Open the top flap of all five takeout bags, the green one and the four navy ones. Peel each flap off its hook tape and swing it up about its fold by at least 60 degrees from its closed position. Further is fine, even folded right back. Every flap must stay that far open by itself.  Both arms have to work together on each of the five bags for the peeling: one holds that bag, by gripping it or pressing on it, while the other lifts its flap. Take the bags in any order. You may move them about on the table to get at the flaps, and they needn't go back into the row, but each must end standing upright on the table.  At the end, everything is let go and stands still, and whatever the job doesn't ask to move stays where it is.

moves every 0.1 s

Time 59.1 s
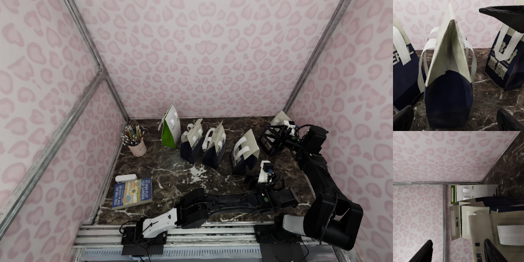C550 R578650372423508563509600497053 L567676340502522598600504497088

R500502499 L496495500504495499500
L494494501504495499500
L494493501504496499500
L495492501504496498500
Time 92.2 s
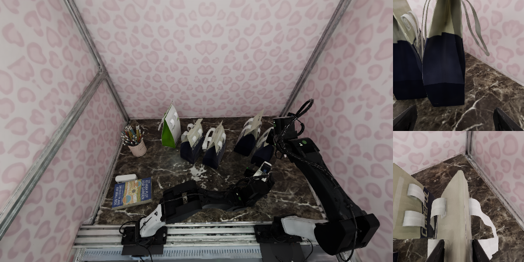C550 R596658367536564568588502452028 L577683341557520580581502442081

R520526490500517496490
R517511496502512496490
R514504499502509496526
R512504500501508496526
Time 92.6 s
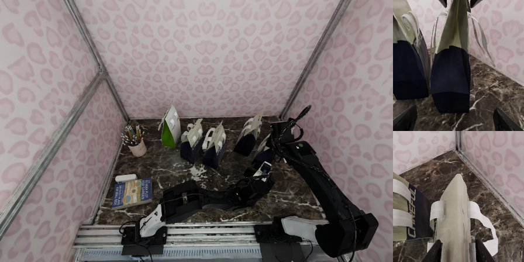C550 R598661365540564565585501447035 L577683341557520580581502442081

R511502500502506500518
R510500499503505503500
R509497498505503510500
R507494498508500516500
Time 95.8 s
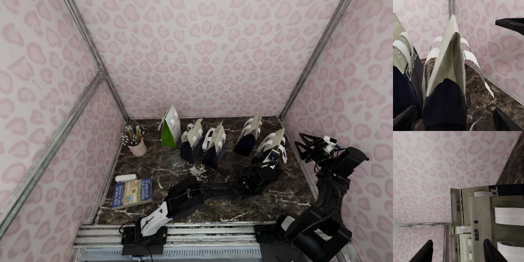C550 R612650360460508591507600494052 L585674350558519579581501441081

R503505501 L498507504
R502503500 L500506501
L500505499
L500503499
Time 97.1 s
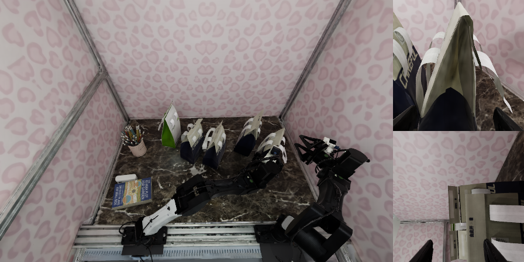C550 R612651359456508590507600494052 L589678358553521582583504445081

R496500496500495501500 L500498506500498498500
R497499497499497500500 L500495504500498498500
R498499498 L499493504500498497500
R498497499 L499492504500498497490
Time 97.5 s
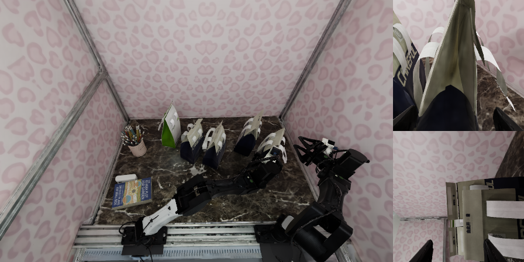C550 R612653358454509588506600494052 L590680359553522582584504445079

R499495500 L499492504500498497490
R499493501 L499491504500498497481
R499493501 L500491503500498497481
R500496500 L500492503500498497481
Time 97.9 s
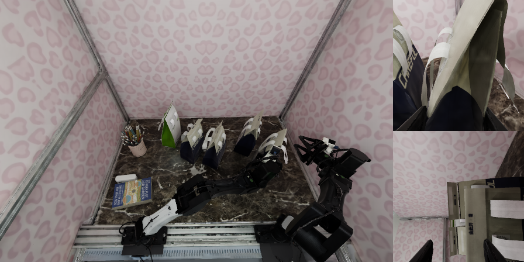C550 R612652358453509588507600494052 L590679359553522582584504445060

L499495502500498497481
L499496501500499498490
L499496501501499498490
L500491501501499498490
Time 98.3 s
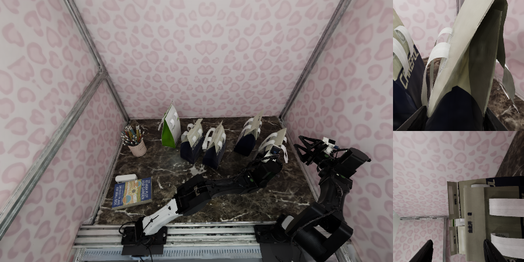C550 R611651358453509588507600494052 L589679359552521583584503447059

L500486501
L500483500
L500484500
L499487499
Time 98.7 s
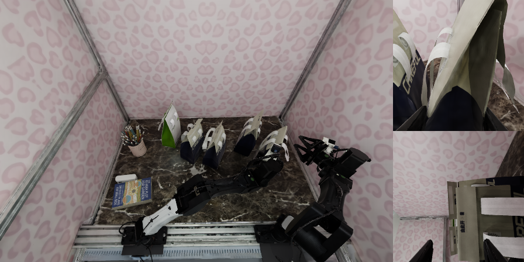C550 R611651358453509588507600494052 L590676360551520583585502447059

L499486499
L499484499
L499483499
L499484499
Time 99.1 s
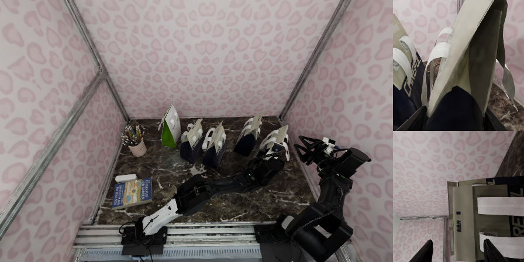C550 R611651358453509588507600494052 L590674360551520583585503447059

L499488499
L499489499
L499490499
L499489499
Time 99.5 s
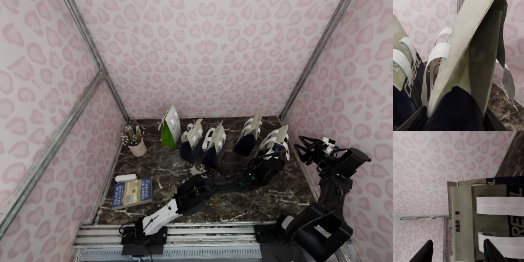C550 R611651358453509588507600494052 L590674360551521583585503447059

L499490499
L499490499
L499490499
L499490499
L499490499
L499490499
L499491499
L499491499
L499492499
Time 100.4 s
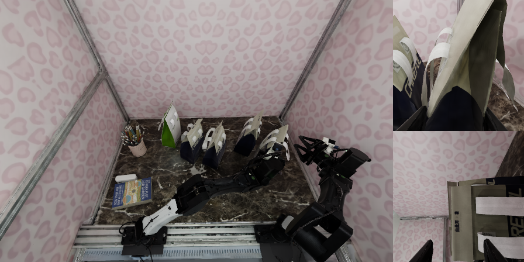C550 R611651358453509588507600494053 L590673360551521583585503447059

L499492499
L500495499
hold
L501503500
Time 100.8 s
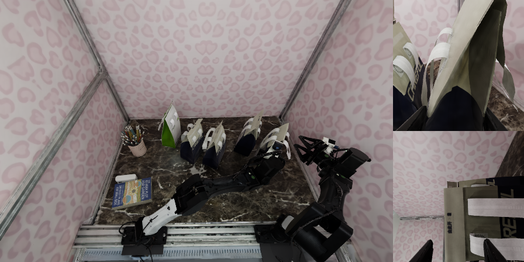C550 R611651358453509588507600494053 L590671360551520584585502447059

L501504500
L501503500
L501503500
L501503499
L501503500
L501503500
L500503500
L500503500
R492501506500499500500 L500503500
R484502511500497500500 L500503500
R478502516 L500503500
R474504519499497501500 L500503500
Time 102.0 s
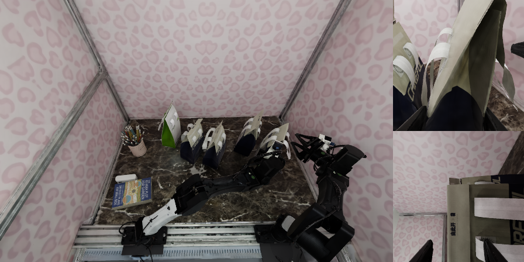C550 R608650360450508586509600496053 L590671360551520584585502447059

R477505518 L500503500
R479507517498501502500 L500503500
R486507513498503503500 L500503500
R490506509497503503500 L501503499
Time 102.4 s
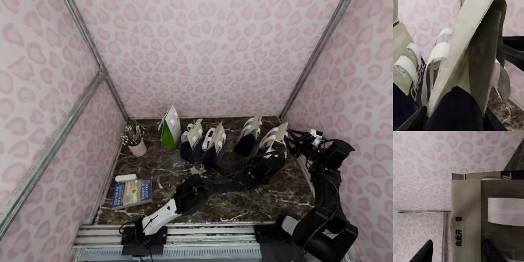C550 R600649365448507585509600497053 L589670361550519584586502449059

R494501506497502503500 L502503498
R494496504497502502500 L502503498
R495490502498501502500 L502502497
R496485501 L502503497
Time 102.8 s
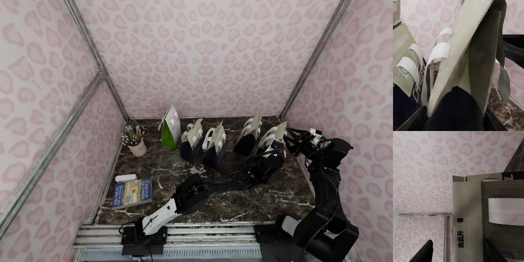C550 R600648367449508586508600496053 L588670362550519585586502449059

R500484497 L502503497
R504483495 L502505496
R508481493 L501508496498501504490
R509480491 L500510497498501505490
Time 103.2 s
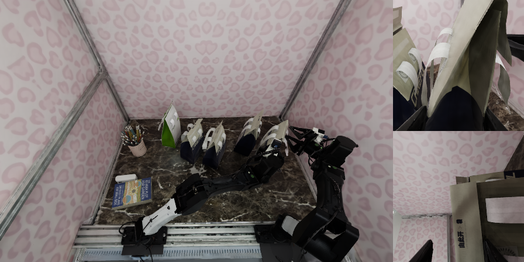C550 R601645366449509586505600493053 L589668362551516585586499449059

R506477493502499498500 L500511498498501505490
R500476495502498498500 L500511498498501505490
R492481499 L500504499
R489487502 L500498501
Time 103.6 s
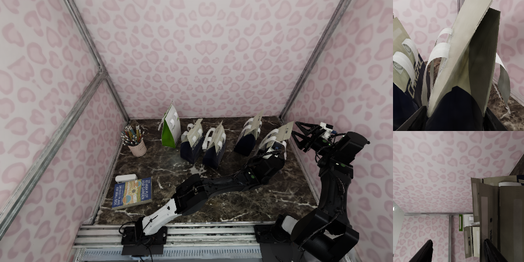C550 R603636365449507586508600497053 L589672360551522583585503447059

R488487503497499501500 L499495503502499498490
R488485505497500502500 L499494504502498497490
R494489503497501502500 L499495503502499497490
R500495501496502502500 L500494503501499497490
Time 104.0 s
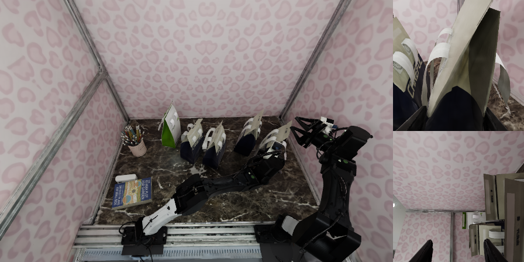C550 R600629365447506585509600499053 L589672360551522583585503447059

R504501500495502503500 L501499505501499497490
R505502499496502503500 L502503507
R506502499497501502500 L505513511
R507501498497502502500 L507525514
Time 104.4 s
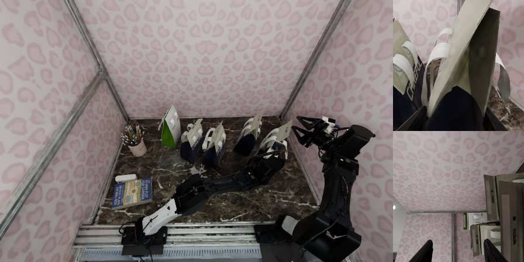C550 R601628365448507585508600497053 L590671360552520583585502447059

R506499497497501501500 L509529514
R505499496 L507527515
R505500496 L504513513
R506502496 L502502510
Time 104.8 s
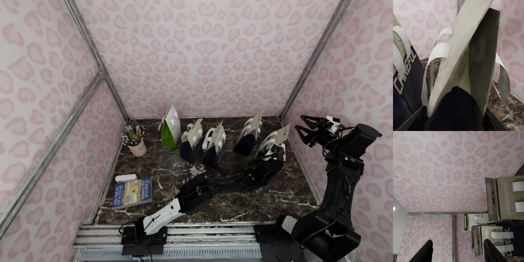C550 R604626364449507586508600496053 L591679362551521583585502447059

R506503496 L501502508501499499531
R506503495 L501502507501499499531
R505503495 L500502505501499500521
R505503495 L498505502
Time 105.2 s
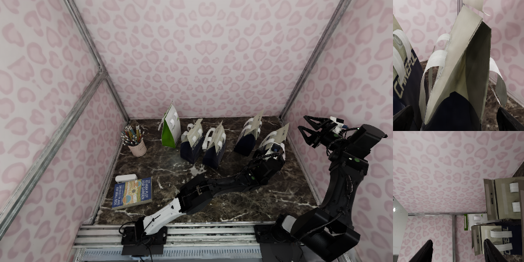C550 R606625363449508586508600496053 L592678363552519584585501447088

R505502495 L493506495
R505502495 L490506487
R505502495 L486504479
R504503496 L482489477
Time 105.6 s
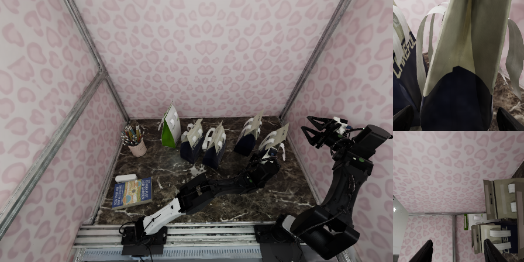C550 R609625362450508586508600496053 L589687362550523583585505447088

R503504497 L485470474501500495500
R502504497 L487460475502500493500
R501503497 L489463480502499493500
R501502497 L489474484501498495500
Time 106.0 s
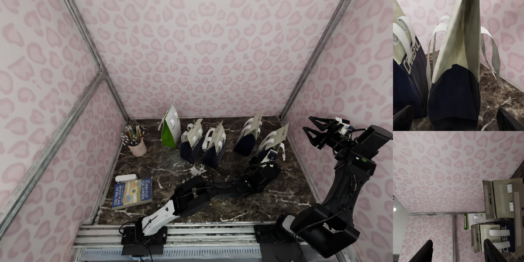C550 R610625361449508586508600496053 L586682355552521583584504446088

R501503497 L489483487500498497500
R501503498 L489487488
R501504498 L489486487
R501503498 L490483487500499497500
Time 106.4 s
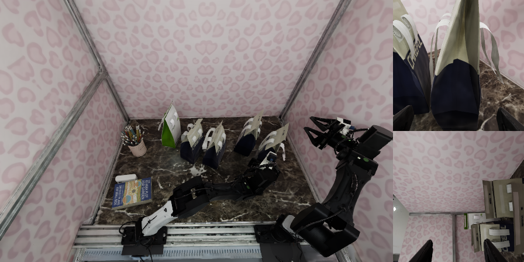C550 R611624360449508586508600496053 L585683353551522583584505447088

R501503498 L490481487500499496500
R500503498 L492481489500499496500
R499504499 L493482491500499496500
R499504499 L494484493500498496500
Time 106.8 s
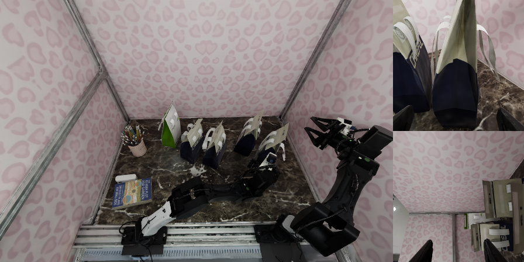C550 R611624360449508586508600496053 L584682351552521583584505446088

R499504499 L494485494500498497500
R499504499 L494485494500499497500
R499503500 L494485494500499497500
R500502500 L495486494500499497500
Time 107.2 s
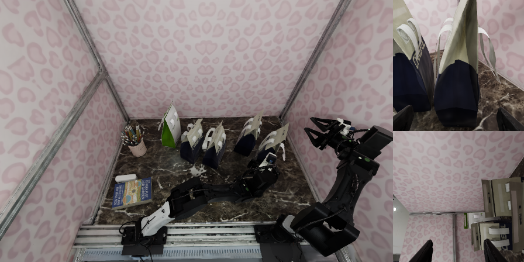C550 R611625360449508586508600495053 L583680351551520583585504447088

L497489496
L498496499
L499504501
L500507501
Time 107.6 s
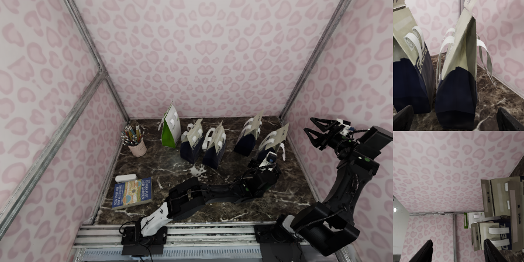C550 R611625360449509585507600494053 L582676350551519584585502448088

L500505501
L500505501
L500505501
L500505501
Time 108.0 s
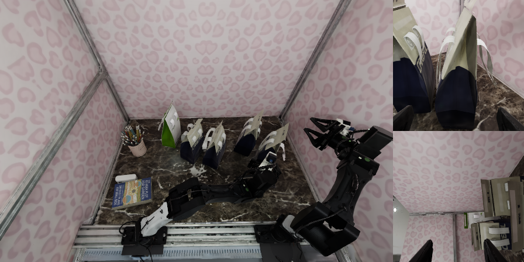C550 R611625360449509585507600494053 L582677350551519584585502448088

L500504501
L500504501
L500504501
L501504501
